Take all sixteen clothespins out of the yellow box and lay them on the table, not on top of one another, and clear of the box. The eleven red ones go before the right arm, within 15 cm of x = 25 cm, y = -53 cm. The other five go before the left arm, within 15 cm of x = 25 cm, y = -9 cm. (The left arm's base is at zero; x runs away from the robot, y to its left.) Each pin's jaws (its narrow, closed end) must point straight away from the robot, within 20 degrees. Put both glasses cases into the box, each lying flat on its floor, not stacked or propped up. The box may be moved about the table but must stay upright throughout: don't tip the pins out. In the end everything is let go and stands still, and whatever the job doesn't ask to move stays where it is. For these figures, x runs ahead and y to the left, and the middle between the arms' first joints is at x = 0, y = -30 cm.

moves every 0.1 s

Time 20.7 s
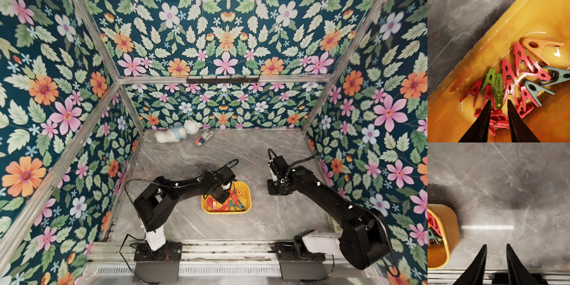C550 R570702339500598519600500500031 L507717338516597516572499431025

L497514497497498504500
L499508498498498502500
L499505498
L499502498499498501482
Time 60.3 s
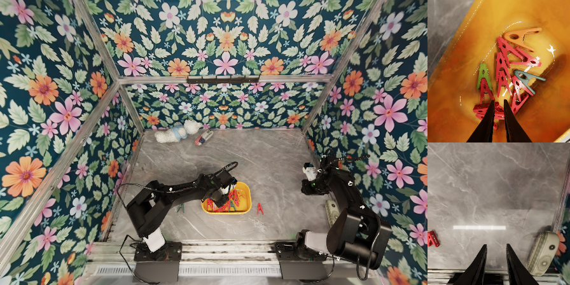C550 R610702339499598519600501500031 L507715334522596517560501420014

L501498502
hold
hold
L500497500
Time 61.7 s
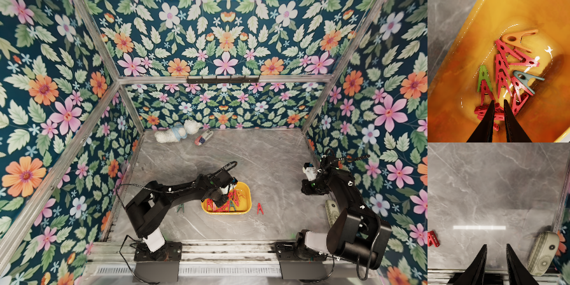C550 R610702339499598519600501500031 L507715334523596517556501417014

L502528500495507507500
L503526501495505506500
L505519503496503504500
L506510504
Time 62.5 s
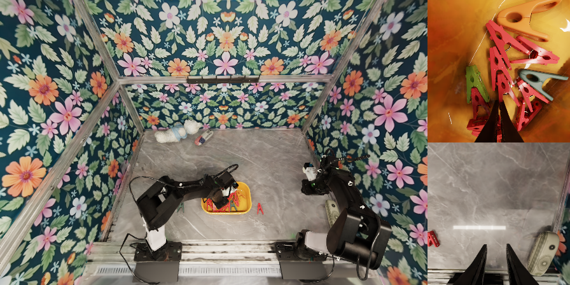C550 R610702339499598519600501500031 L506723333517598510552500415003

L504503503
L504496502501500499500
L502489501502500497497
L501476500505500494497
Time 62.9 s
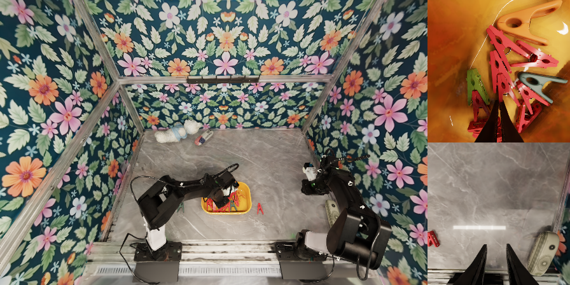C550 R610702339499598519600501500031 L507722334518598511552500414003

L501462500507500491497
L501452500509500488497
L499451499510500488497
L496464496507500491497
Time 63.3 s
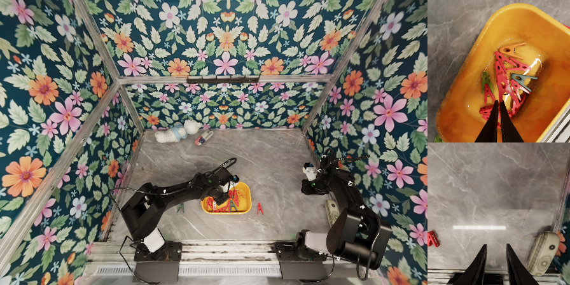C550 R610702339499598519600501500031 L509709336529593520552502415003

L495475495505500494497
L495488495502500497497
L495497495
L495501495
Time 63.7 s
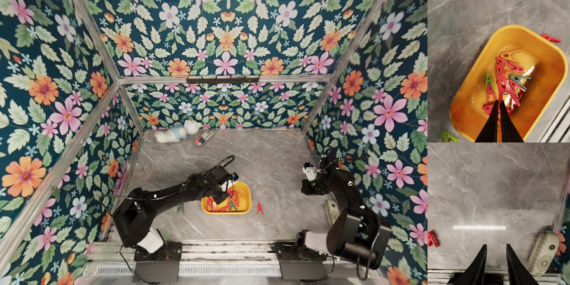C550 R610702339499598519600501500031 L509703336535591525552503415003

L495501495
L495500496
L496500496
L497500497
L498499498
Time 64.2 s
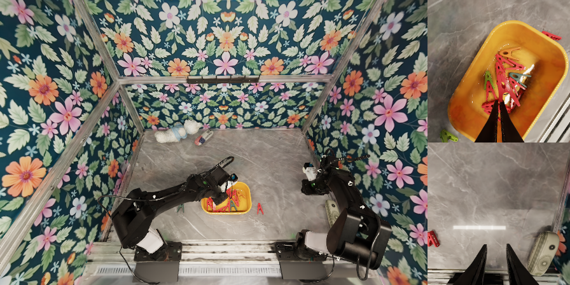C550 R610702339499598519600501500031 L508703335534591524552503415003

hold
hold
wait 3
L507500500499497501497
L515500501499494501497
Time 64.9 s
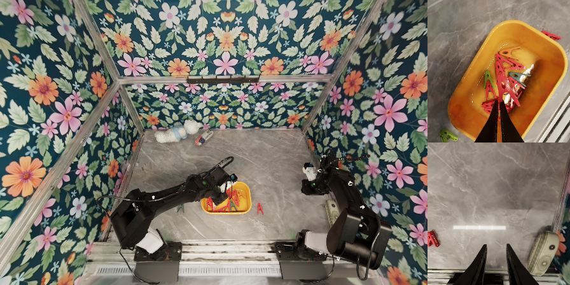C550 R610702339499598519600501500031 L508703334534591524553502415003

L526500502498490502497
L536499504497486502497
L538499506497484502497
L534500506497482502497
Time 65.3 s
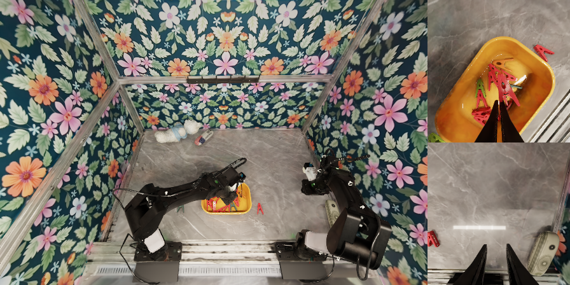C550 R610702339499598519600501500031 L519702335531592523560500420003

L530502505497482503497
L529502504497483503497
L527503504498484504497
L526503503498484504497
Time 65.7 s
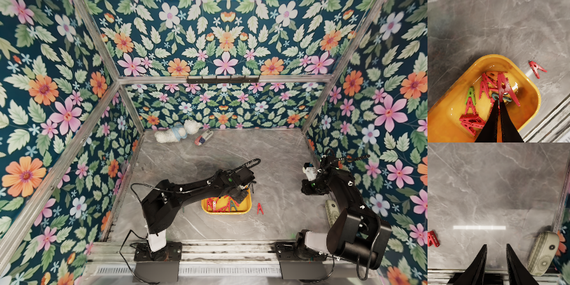C550 R610702339499598519600501500031 L528702335528593524569498428003

L524504503498484504497
L523504502498485504497
L522505502498486504497
L521505502498486504497
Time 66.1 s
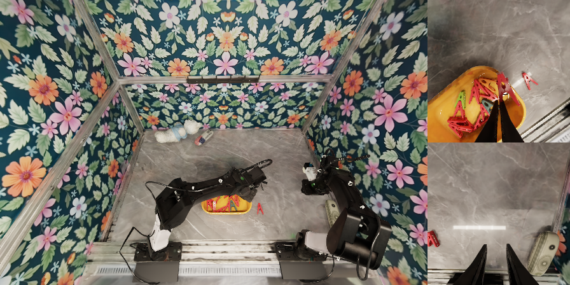C550 R610702339499598519600501500031 L537702336524594524577497437003

L520506502498487503497
L519507501498487504497
L517507500498488504497
L517507500498489504497
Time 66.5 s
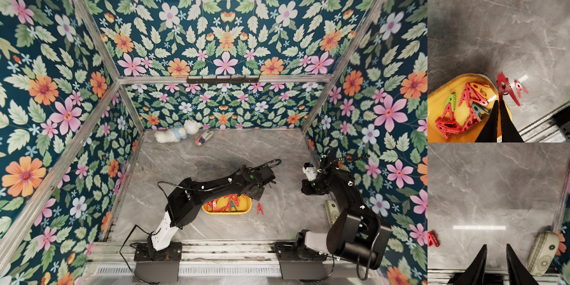C550 R610702339499598519600501500031 L545702337521595524584495446003

L515508500498489504497
L515508500498489504497
L514514500498488505497
L513520499497486505497
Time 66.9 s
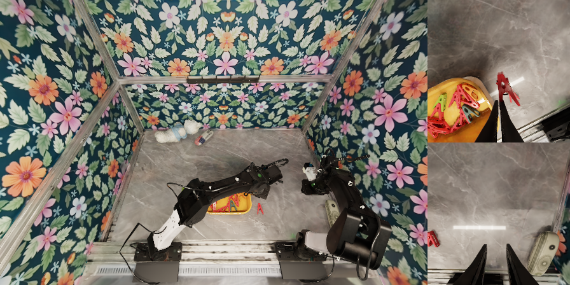C550 R610702339499598519600501500031 L550702337519595523588494453003

L508533498497485505497
L502543498496483505497
L498550498497486507497
L499555499497489508497
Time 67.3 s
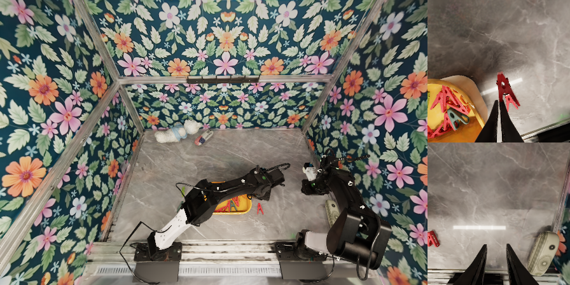C550 R610702339499598519600501500031 L553710337514597520594494465003

L499545499498493507497
L499536499499496507497
L501524500501497505497
L502516501502498503497
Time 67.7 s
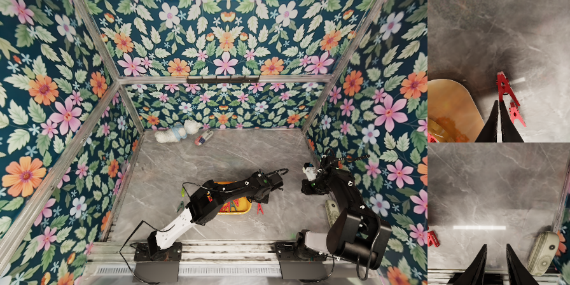C550 R610702339499598519600501500031 L552721337508598518595498470003

L502513501502498503497
L501511500502499503514
L500511500502499503511
L500511500502499503507
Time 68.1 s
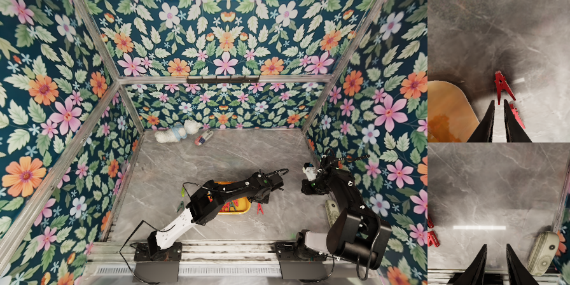C550 R610702339499598519600501500031 L553721337508598518595497470014

L499511500501499504500
L499502500502499502500
L498491499502499500500
L497473499
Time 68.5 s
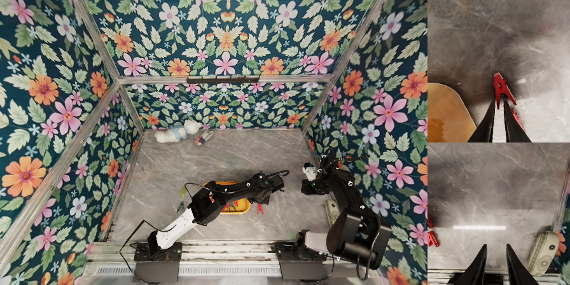C550 R610702339499598519600501500031 L553723337507598519596499471013

L497458500502499497500
L499455500502500497500
L501448501503500496500
L501444501503500496500
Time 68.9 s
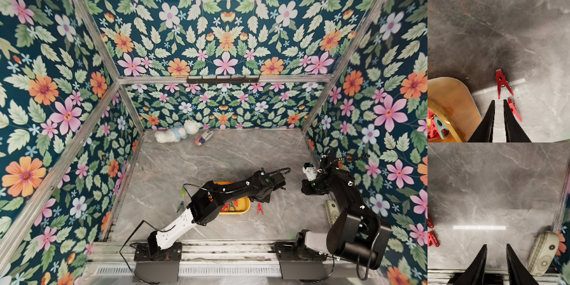C550 R610702339499598519600501500031 L553716337507598520596499471013

L499446500502500497500
L497447498
L491447498
L484448497501500498500
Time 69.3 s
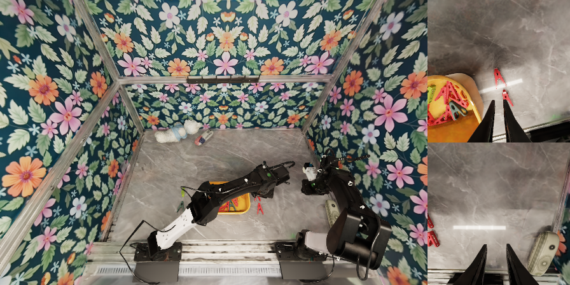C550 R610702339499598519600501500031 L554705338509597521596498471013

L478460497
L476467498500500500500
L476477499
L478486500
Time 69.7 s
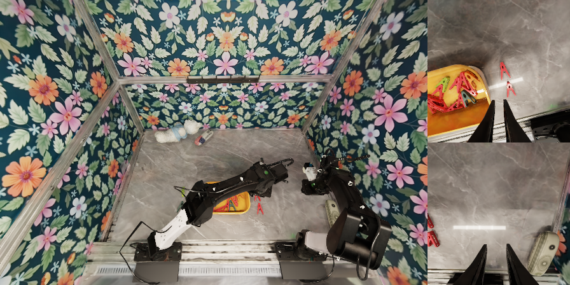C550 R610702339499598519600501500031 L549698336508598521596498471013

R493500500500502500483 L477491502
R485500500499504500483 L479489504
R475500499499508501491 L481485505502501496500
R468500498499511502500 L481484505502501495500
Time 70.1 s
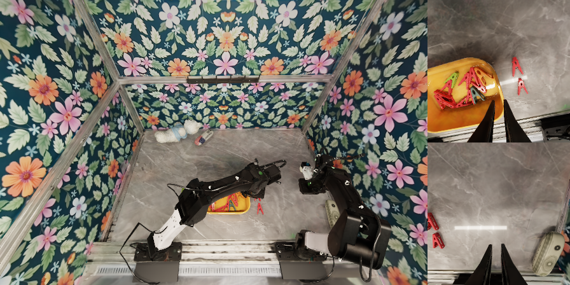C550 R605701340499598519600501498015 L541700335504598519596502472013

R466500497499514502500 L480484505502502495500
R467501496499515502500 L478486504502502495500
R468502495498516502500 L476488504502502495500
R469502494498517502500 L475488503502502495500
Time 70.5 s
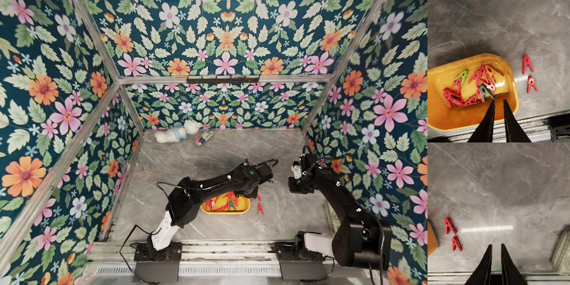C550 R593701341498598519599504489015 L533700335504598519596502472013

R469502494499518502500 L474489503501502495500
R469501494499518502500 L474490503501502495500
R469501495499518501500 L472491503501502496500
R469501496499518501500 L470491502501502496500
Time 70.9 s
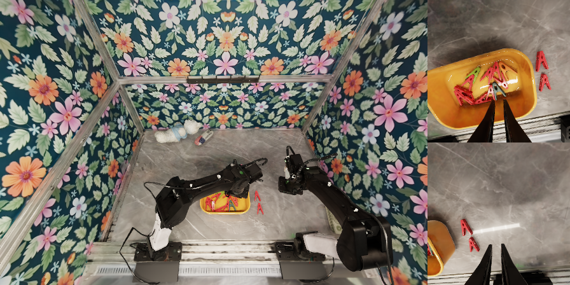C550 R582701340498598519598506479015 L524700336504598519596502472013

R468501497499518501500 L468492502501502496500
R468500499499519501500 L466492501501502495500
R466498502500520501500 L464493501501502495500
R464497503501520502500 L463494501501502496500
